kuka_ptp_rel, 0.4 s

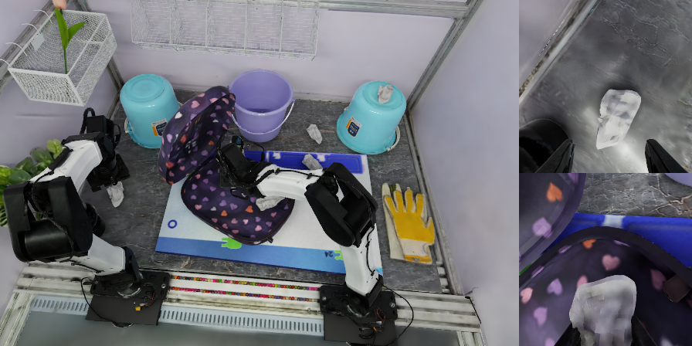R joints 53 117 76 -10 14 38, 345 75 58, 57 33 -75, 24 -94 -24, 38. L joints 15 84 55 -47 -18 -23, 265 428 87, 12 34 -93, 67 -72 -18, 58. Camera -154 -32 865, 53 2 -85, 7 -100 2

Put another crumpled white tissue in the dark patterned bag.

R: PTP_REL {A1 0.18, A2 -4.28, A3 0.21, A4 -4.86, A5 0.22, A6 -0.40}
R: GRIP(58.2)
L: GRIP(57.9)
